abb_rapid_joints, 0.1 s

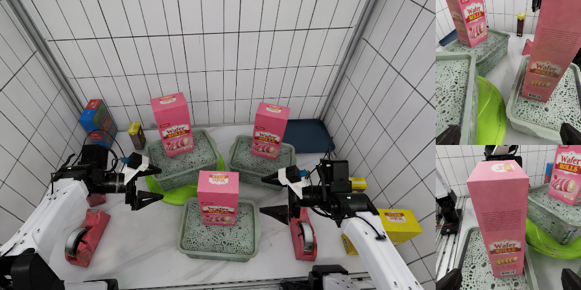R joints -2 54 43 -35 -73 -44, 207 -151 254, 23 95 -21, 97 -24 -2, 92. L joints 1 78 63 -53 67 66, 274 155 239, 15 -92 -36, -99 -17 2, 91. Camera -94 -15 818, 66 -2 -75, -6 -100 -2
T_ROB_R: MoveAbsJ [-2.1,54.1,43.0,-35.2,-73.3,-44.4], vmax, fine, tool0;
T_ROB_R: g_MoveTo 91.8;
T_ROB_L: MoveAbsJ [1.0,78.4,63.0,-53.2,66.9,66.5], vmax, fine, tool0;
T_ROB_L: g_MoveTo 91.5;

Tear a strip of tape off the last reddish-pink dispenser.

T_ROB_R: g_MoveTo 91.7;
T_ROB_L: MoveAbsJ [7.1,77.2,64.7,-58.4,60.2,67.7], vmax, fine, tool0;
T_ROB_L: g_MoveTo 92.2;
